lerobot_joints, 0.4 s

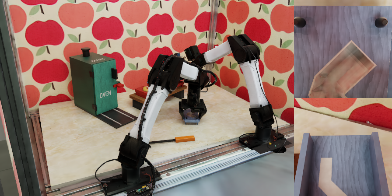R joints 8 116 83 -4 -10 -7, 557 -199 126, 76 26 -59, 32 -95 0, 78. L joints -61 132 107 -52 -8 -32, 266 -120 27, 23 -13 -96, -47 -88 1, 78. Camera -699 577 632, 83 -40 -40, -43 -90 0
{"right_j1.pos": 7.8, "right_j2.pos": 115.8, "right_j3.pos": 83.1, "right_j4.pos": -4.0, "right_j5.pos": -9.5, "right_j6.pos": -6.8, "right_grip.pos": 83, "left_j1.pos": -60.6, "left_j2.pos": 131.9, "left_j3.pos": 107.4, "left_j4.pos": -51.7, "left_j5.pos": -8.4, "left_j6.pos": -31.5, "left_grip.pos": 83}

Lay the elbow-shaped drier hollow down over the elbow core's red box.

{"right_j1.pos": 7.9, "right_j2.pos": 116.7, "right_j3.pos": 81.6, "right_j4.pos": -1.6, "right_j5.pos": -9.5, "right_j6.pos": -7.6, "right_grip.pos": 72, "left_j1.pos": -60.6, "left_j2.pos": 132.2, "left_j3.pos": 108.7, "left_j4.pos": -53.5, "left_j5.pos": -8.2, "left_j6.pos": -31.6, "left_grip.pos": 74}
